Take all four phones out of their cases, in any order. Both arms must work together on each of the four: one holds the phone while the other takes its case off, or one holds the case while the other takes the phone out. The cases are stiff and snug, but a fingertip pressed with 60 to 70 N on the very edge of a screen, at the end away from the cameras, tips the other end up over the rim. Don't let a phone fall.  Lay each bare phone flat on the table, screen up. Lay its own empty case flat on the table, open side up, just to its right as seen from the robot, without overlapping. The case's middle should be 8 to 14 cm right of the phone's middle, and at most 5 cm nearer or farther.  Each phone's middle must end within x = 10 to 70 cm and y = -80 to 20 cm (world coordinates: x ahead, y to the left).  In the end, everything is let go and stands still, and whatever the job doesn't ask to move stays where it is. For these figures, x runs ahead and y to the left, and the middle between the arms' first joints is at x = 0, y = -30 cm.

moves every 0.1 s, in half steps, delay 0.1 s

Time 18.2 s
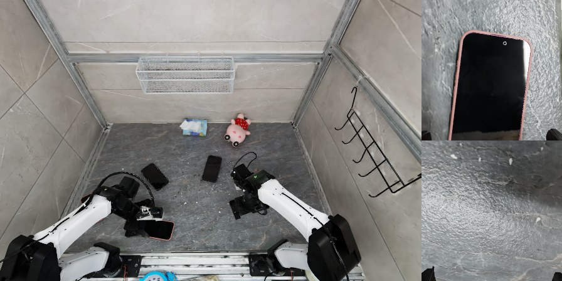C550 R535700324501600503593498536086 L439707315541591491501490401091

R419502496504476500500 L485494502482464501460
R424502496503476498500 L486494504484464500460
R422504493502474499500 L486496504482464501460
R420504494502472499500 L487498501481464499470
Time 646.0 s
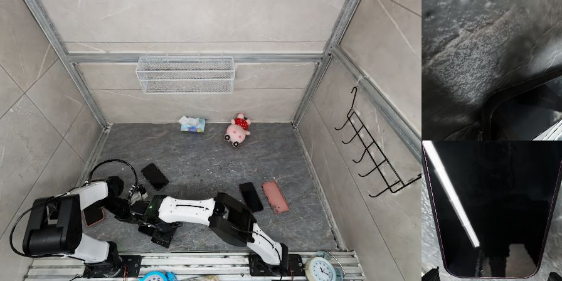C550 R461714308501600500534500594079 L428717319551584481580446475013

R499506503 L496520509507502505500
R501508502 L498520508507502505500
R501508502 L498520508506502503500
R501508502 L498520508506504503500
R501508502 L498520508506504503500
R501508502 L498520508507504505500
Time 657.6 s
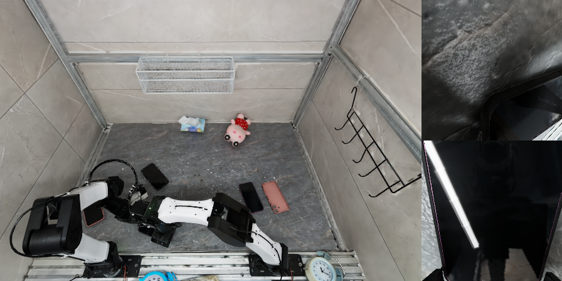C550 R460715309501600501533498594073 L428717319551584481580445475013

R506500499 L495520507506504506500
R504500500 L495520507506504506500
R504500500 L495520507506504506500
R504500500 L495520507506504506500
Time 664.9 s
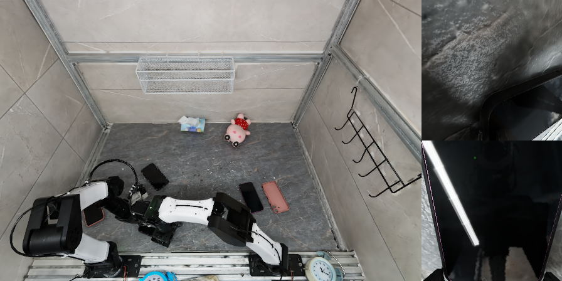C550 R460715308500600499534501594072 L428717319552583481580445475014

R507524496495498496500 L493520509506504506500
R507524496495498496500 L493520509506504506500
R507524496495498496500 L493526509507504508500
R507524496495498496500 L493532511510504508500
R505524497495498496500 L493532511510506508500
R507524496495498496500 L491538512511506510500
R507524496495498496500 L490544515512506512500
R507524496495498496500 L490546515512506512500
R505524497495498496500 L490546515512506512500
R507524496495498496500 L491544517512506512500
R507524496495498496500 L490542518513506511500
R507524496495498496500 L490542518513506511500
R507524496495498496500 L490542518513506511500
R507524496495498496500 L490542518513506511500
R507524496495498496500 L490542518513506511500
R507524496495498496500 L491542517513506511500
R507524496495498496500 L490542518513506511487
R507524496495498496500 L490542518513506511487
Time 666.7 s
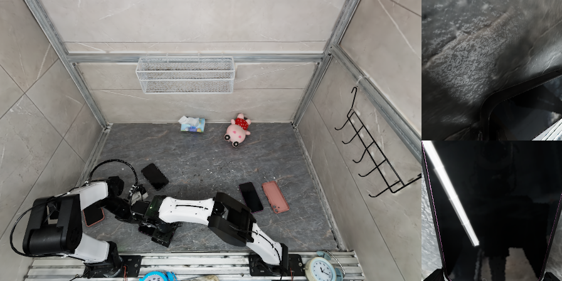C550 R460715308500600499534501594072 L428717319552583481580445476010

R507524496495498496500 L487542517513508514491
R505524497495498496500 L489540513512508512492
R505524497495498496500 L489540513512506512492
R507524496495498496500 L489540513512506512492
R507524496495498496500 L489540513512506512492
R507524496495498496500 L489540513512506512492
R507524496495498496500 L489540513512506512492
R507524496495498496500 L489540513512506512492
R507524496495498496500 L489540513512506512492
R505524497495498496500 L489540513512506512492
R505524497495498496500 L489540513512506512492
R507524496495498496500 L490540515512506512492
R507524496495498496500 L490540515512506512492
R505524497495500496500 L489540513512506512492
R505524497495500496500 L489540513512506512492
R505524497495500496500 L489540513512506512492
R505524497495500496500 L489540513512506512493
R505524497495500496500 L489540513512506512493
R505524497495500496500 L489540513512506512493
R505524497495500496500 L490540515512506512493
R505524497495500496500 L490540515512506512493
R505524497495500496500 L489540513512506512493
R507524496495500496500 L489540513511506510493
R505524497495500496500 L489540513511506510493
R505524497495500496500 L489540513511506510493
R505524497495500496495 L489540513512506512493
R505524497495500496495 L489540513512506512493
R505524497495500496494 L489540513511506510493
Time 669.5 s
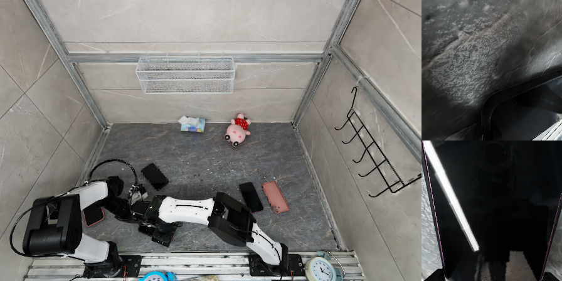C550 R460715308500600499534501594070 L428717319552584481580445475008

R505524497495500496495 L489540513511506510493
R505524497495500496495 L491542512511506510493
R505524497495500496505 L489540513511506510493
R504524495494500497500 L489540513511506510494
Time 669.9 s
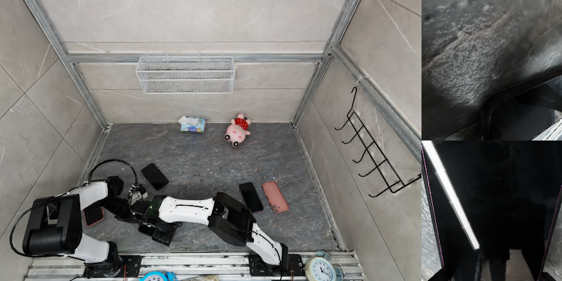C550 R460715309500600499534501594066 L428717319552584481580445475008

R504524495494498497500 L489540513512506512494
R504524495494498497500 L489540513512506512494
R502510496497500499500 L489540513511506510494
R499494498500500500500 L489542513511506510494
R498488497 L491542512511506510494
R498482497 L489540513512506512494
R497482499 L489540513512506512494
R489480502 L489540513511506510494
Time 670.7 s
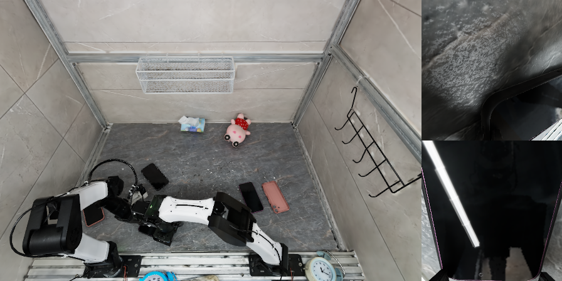C550 R463715308503600498534501594065 L428717319551584481580445475007

R481480504501500509500 L491542512509506511494
R479480503502500511500 L491542512509506511494
R474480503503500512500 L489540513511506510494
R474482503503500512500 L490540515512506512494
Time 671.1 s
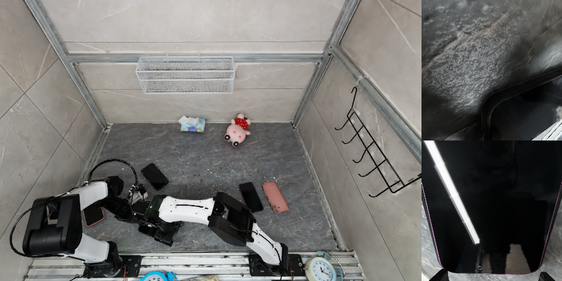C550 R464715308505600498534500594065 L428717319551584481580445474007

R473482504503502512500 L490540515512506512495
R471482506501502513500 L489540513511504510495
R471482506501500513500 L491540512511506510495
R473484504501500513500 L491540512511506510495
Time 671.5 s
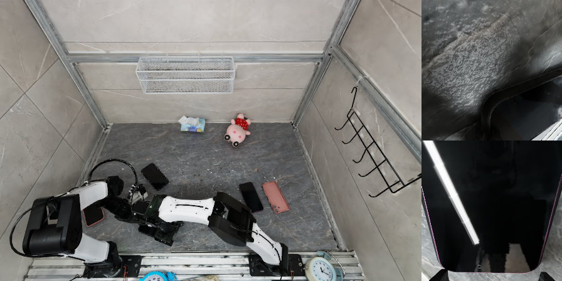C550 R463714308504600498534500594065 L428717319551584481580445474007

R480488502501500509500 L491540512511504510495
R488490500500500507500 L491540512509504511495
R493492500 L491542512509504511495
R497494499 L489542513511506510495
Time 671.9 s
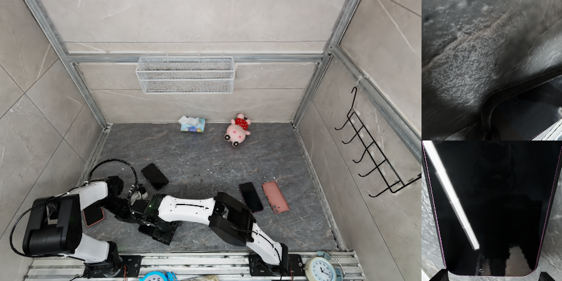C550 R461713309502600499534500594065 L428717319551584481580445474006

R499494498 L491540512511506510495
R499494498 L490540515511506510495
R501494497 L490540515511504510495
R500494500 L491540512511504510496
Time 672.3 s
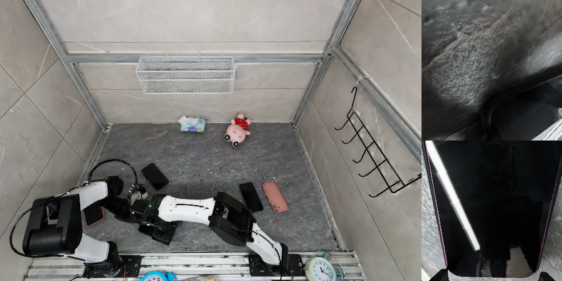C550 R461713309501600498534501594065 L428717319551584481580445474006

R500494500 L491540512512504512496
R500494500 L491540512511504510496
R500494500 L490540515511504510496
R500494500 L490540515511504510496
R500494500 L490540515511506510496
L490542515511506510496
L492540514511504510496
L491540512511504510496
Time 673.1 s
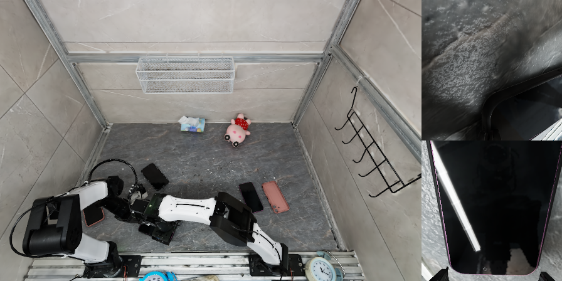C550 R461713309500600499534501594065 L428717319551584481580445474005

L491540512511504510496
R503504501502498499514 L492542514511506510496
R506508499502496499508 L492540514511506510496
R508512498 L490540515511506510496
R513514499 L492540514511506510497
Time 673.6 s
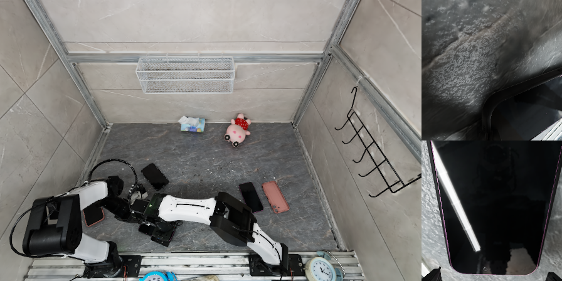C550 R461713309500600499534501594074 L428717319551584481580445474005

R511514498 L491542512511506510497
R507510500 L491540512511506510497
R505508501 L491540512511506510497
R505508501 L491540512511506510497
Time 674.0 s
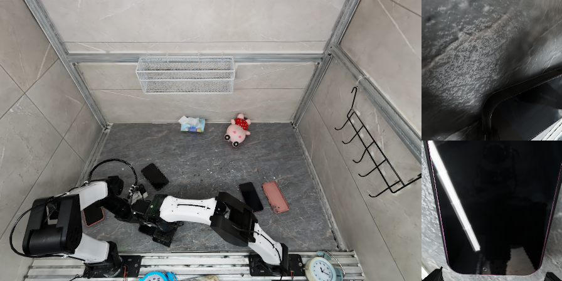C550 R461713308500600499533501594074 L428717319551584481580445474005

R505508501 L491540512511506510497
R507508500 L491542512511506510497
R504506500 L491542512511506510497
R504504500 L491540512511506510497
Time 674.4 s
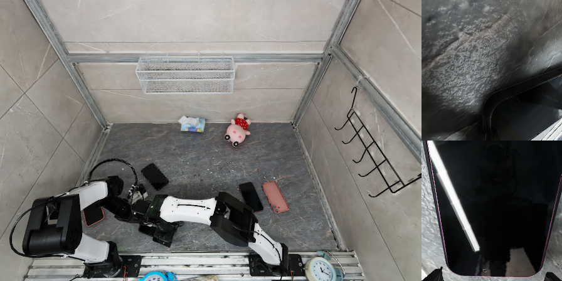C550 R462714308501600499533501594074 L428716320551584481580446474004

L492540514511506510498
L492540514511506510498
L491542512511506510498
L491540512511506510498
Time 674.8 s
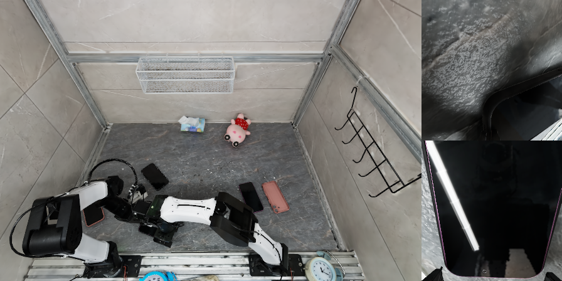C550 R462714308501600499532501595074 L428716320551584481580446474004

R500500500502500499506 L491540512511506510498
R500500500502500499506 L492540514511506510498
L491542512511506510498
L491540512511506510498
L491540512511506510499
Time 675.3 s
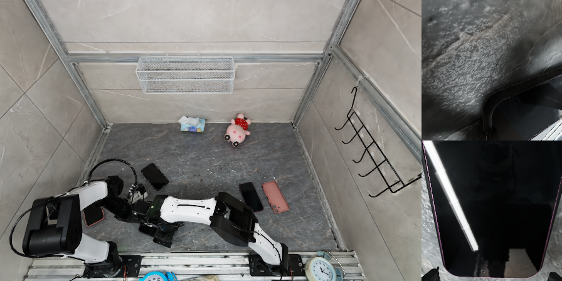C550 R462714309501600499532500595079 L428716320551584481580446474003

L492540514511506510499
R497500499500500500495 L493542511511506510499
R497500499500500500495 L493540511511506510499
R497500502500502500494 L494540513511506510499
R497500502 L492540514511506510499
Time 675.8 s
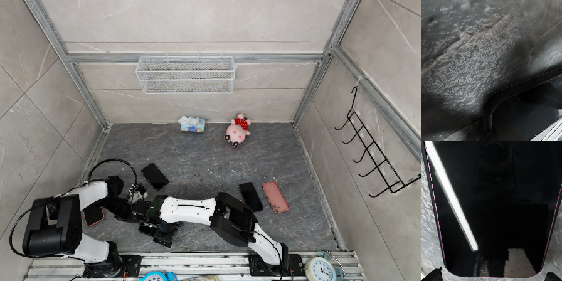C550 R462714308501600499532500595074 L428716320551584482580446474002

R497502502 L492542514511506510499
R495504503 L493542511511506510499
R497508502 L493540511511506510499
R497512502 L492540514511506510499
R500516500 L492540514511506510499
R503520501 L492542514511506510499
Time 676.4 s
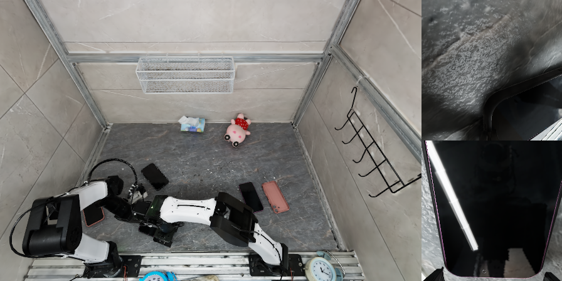C550 R462714308500600500532500595072 L428716320551584482580446474002

R506524499498500497500 L493540511511506510499
R511528498497500495500 L494540513511506510499
R512528497498500492500 L492540514511506510499
R512526497498500492500 L494542513511506510499
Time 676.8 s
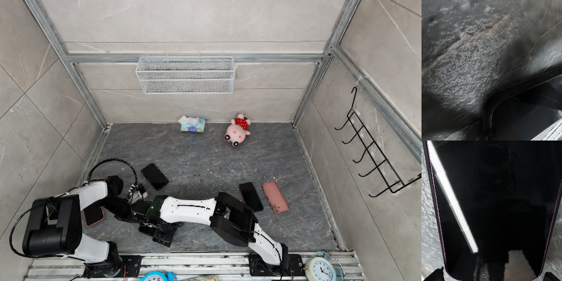C550 R461715309499600500532500595072 L428716320551584482580446474002

R512526497498500492500 L493542511511506510499
R512526497498500492500 L493540511511506510499
R512526497498500492500 L492540514511506510499
R512526497498500492500 L492540514511506510499
R511524498499500494500 L494542513511506510499
R511520498 L493542511511506510499
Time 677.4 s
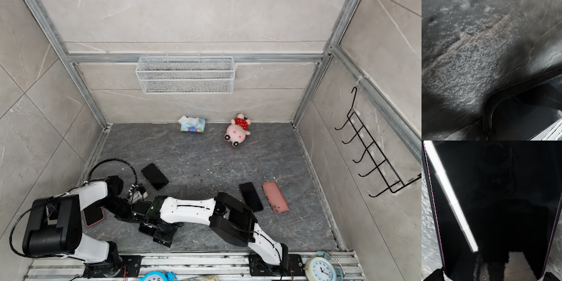C550 R461715309500600500532500595072 L428716320551584482580446474002

R510520497 L492540514511506510499
R514526496498500492500 L492540514511506510499
R518538494498500489500 L492540514511506510499
R525558492495500484500 L493540511511506510499
R534576491495500480500 L493540511511506510499
R542592489493500476500 L493542511511506510499
R547604486494500474500 L492542514511506510499
R547610486493500472500 L492542514511506510499
R554618485492500470500 L492540514511506510499
R555624484491500468500 L492540514511506510499
R560630484491500468500 L492540514511506510499
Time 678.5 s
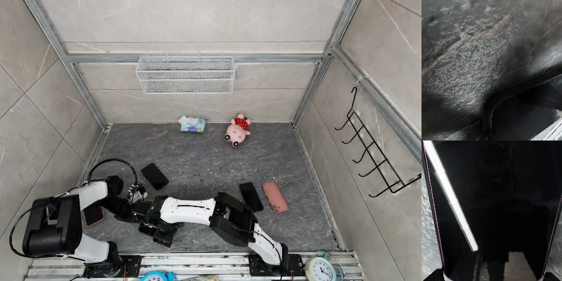C550 R461715309499600500532500595072 L428716320551584482580446475002

R562628483491500466500 L493540511511506510499
R563630482491500466500 L493540511511506510500
R564632483490500464500 L493540511511506510500
R564632483491500466500 L494542513511506510500
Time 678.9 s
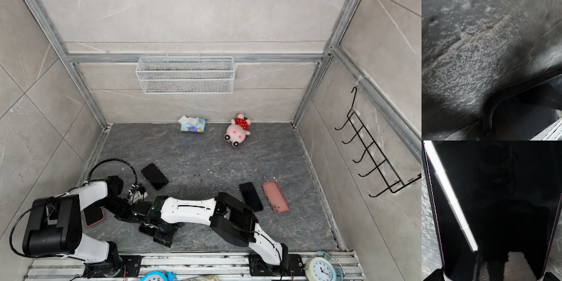C550 R461715309499600500532500595072 L427716320551584481580446475002

R565632480491500466500 L494542513511506510500
R565634480490500464500 L492542514511506510500
R566632482490500464500 L492540514512506509500
R566632482490500464500 L492540514512506509500
R564632483490500464500 L492540514512506509500
R566632482490500464500 L493540516511506510500
R566634482490500464500 L493540516511506510500
R566634482490500464500 L492540514511506510500
R566634482490500464500 L493542511511506510500
R566634482490500464500 L493542511511506510500
R566634482490500464500 L494540513511506510500
R500500500500500500500 L492540514512506509500
L492540514512506509500
R504512500 L494542513511506510500
R508514498 L493540516511506510500
R508512498 L493540516511506510500
R508512498 L492540514512506509500
R508510498 L494542513511506510500
R508508498 L494542513511506510500
R508506498 L492540514511506510500
R508504498 L492540514512506509500
R506504499 L492540514512506509500
R506506499 L494526510509504507500
R508510498499500494500 L493514509506502506500
R510512497499500494500 L495508503502502503500
R510514497499500494500 L496502500501500502500
R511514496498500492500 L496496500498500501500
R511514496498500492500 L497498502
R511514496498500492500 L497492502
R511514496498500492500 L498486501
R510514497499500494500 L498486501
R510514497498500492500 L496484500500498500514
R511514496498500492500 L493484500498496501513
R511514496499500494500 L493488500498496501510
R510514497499500494500 L496492500
R510514497499500494500 L496492505
